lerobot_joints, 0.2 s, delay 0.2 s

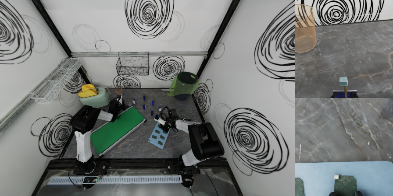R joints 9 92 37 -13 -25 -46, 288 -187 17, 26 47 -84, 87 -50 0, 22. L joints -17 124 56 47 -8 -3, 525 169 57, 92 -13 -36, -14 -99 -1, 18. Camera -55 -71 801, 64 0 -77, 0 -100 0
{"right_j1.pos": 8.6, "right_j2.pos": 92.2, "right_j3.pos": 37.1, "right_j4.pos": -13.3, "right_j5.pos": -25.0, "right_j6.pos": -46.2, "right_grip.pos": 24, "left_j1.pos": -16.7, "left_j2.pos": 124.1, "left_j3.pos": 55.7, "left_j4.pos": 47.1, "left_j5.pos": -8.5, "left_j6.pos": -3.0, "left_grip.pos": 20}

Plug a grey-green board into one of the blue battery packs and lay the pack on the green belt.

{"right_j1.pos": 8.0, "right_j2.pos": 90.8, "right_j3.pos": 49.9, "right_j4.pos": -36.4, "right_j5.pos": -28.7, "right_j6.pos": -39.5, "right_grip.pos": 0, "left_j1.pos": -17.9, "left_j2.pos": 114.8, "left_j3.pos": 52.2, "left_j4.pos": 41.9, "left_j5.pos": -9.7, "left_j6.pos": -0.5, "left_grip.pos": 0}
